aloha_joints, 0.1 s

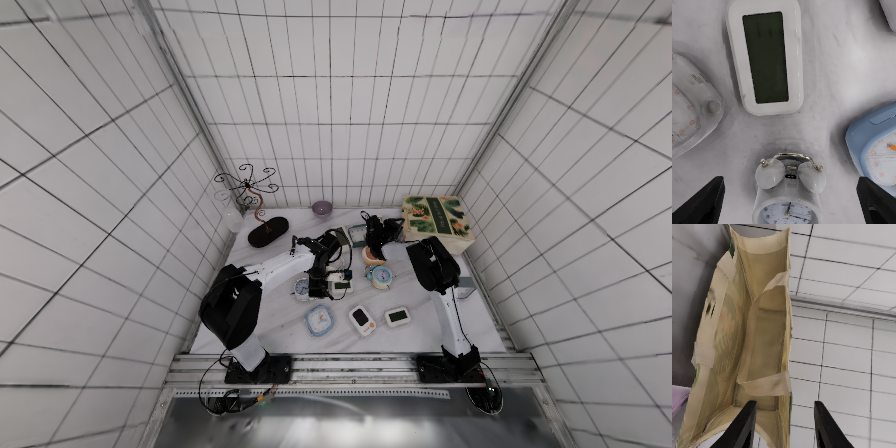R joints 25 136 83 34 80 -78, 525 -238 122, 58 -82 -4, 13 4 99, 41. L joints -36 100 71 -58 2 54, 257 113 82, 1 -7 -100, -100 0 -1, 91. Camera -54 60 800, 65 0 -76, 0 -100 0
[-0.626, 1.746, 1.235, -1.016, 0.038, 0.942, 0.99, 0.436, 2.372, 1.441, 0.602, 1.394, -1.368, 0.45]

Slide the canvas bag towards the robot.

[-0.575, 1.711, 1.259, -1.104, 0.006, 1.029, 1.00, 0.435, 2.376, 1.438, 0.594, 1.397, -1.372, 0.44]
